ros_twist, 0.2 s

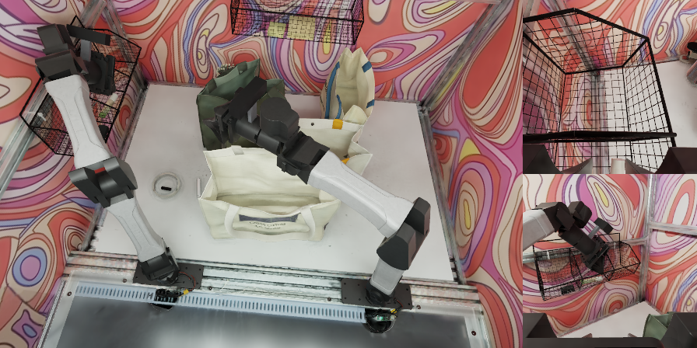R 299 176 383, 48 88 -2, 88 -48 0, 39. L 433 510 304, 72 4 -69, -9 -99 -15, 36. Camera -155 27 961, 48 3 -88, 9 -100 1

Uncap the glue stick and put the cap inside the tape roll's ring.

right_twist: {linear: {x: 0.000, y: 0.000, z: 0.000}, angular: {x: 0.00, y: 0.00, z: 0.00}}
right_gripper: {position: 0.039}
left_twist: {linear: {x: -0.004, y: 0.000, z: -0.021}, angular: {x: -0.08, y: 0.00, z: -0.02}}
left_gripper: {position: 0.037}
